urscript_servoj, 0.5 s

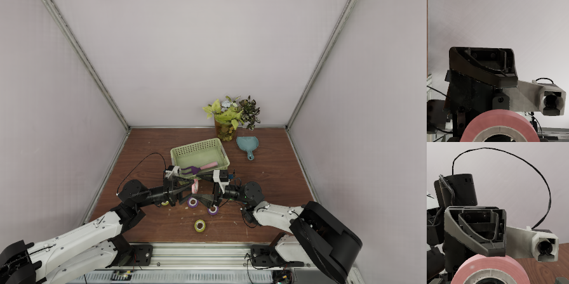R joints 40 81 22 77 -42 17, 192 4 262, 12 97 22, 99 -10 -9, 76. L joints -39 60 21 43 39 -101, 187 24 260, 22 -97 6, 12 9 99, 53. Camera -53 -64 794, 65 2 -76, 0 -100 -2
servoj([0.6962, 1.4177, 0.3780, 1.3407, -0.7254, 0.2944]) # right
rq_move(56) # right
servoj([-0.6772, 1.0388, 0.3725, 0.7511, 0.6790, -1.7656]) # left
rq_move(115) # left

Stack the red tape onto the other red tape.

servoj([0.5645, 1.2364, 0.2924, 1.1226, -0.8500, 0.2623]) # right
rq_move(54) # right
servoj([-0.4266, 0.8992, 0.3271, 0.5422, 0.9295, -1.6761]) # left
rq_move(152) # left
